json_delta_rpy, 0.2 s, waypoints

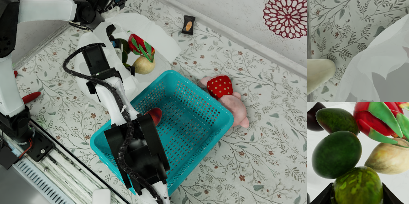R 351 200 47, 63 27 -72, 48 -87 10, 69. L 449 363 69, 47 22 -86, -9 -95 -29, 3. Camera 7 -204 795, 38 30 -88, 62 -79 0

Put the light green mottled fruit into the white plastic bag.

{"right": {"position": {"x": 0.0, "y": -0.1, "z": 0.0}, "grip": 0.51}, "left": {"position": {"x": -2.8, "y": -6.6, "z": -3.4}, "rotation": {"roll": -1.0, "pitch": 1.0, "yaw": -0.9}, "grip": 0.00}}
